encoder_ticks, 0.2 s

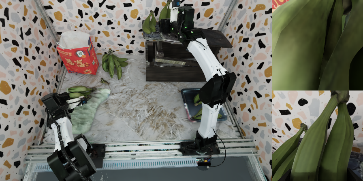R joints 15 115 124 -25 0 6, 574 -141 395, 93 26 -28, 24 -97 -10, 74. L joints 33 49 21 -6 17 104, 266 422 132, 82 19 -54, -53 -8 -84, 60. Camera -179 46 851, 56 -2 -83, -3 -100 0
2224,3357,3458,1763,2050,2114,74,2429,2608,2291,1976,2244,3233,60

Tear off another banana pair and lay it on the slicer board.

2231,3391,3521,1666,2083,2131,67,2430,2625,2253,2059,2244,3234,54
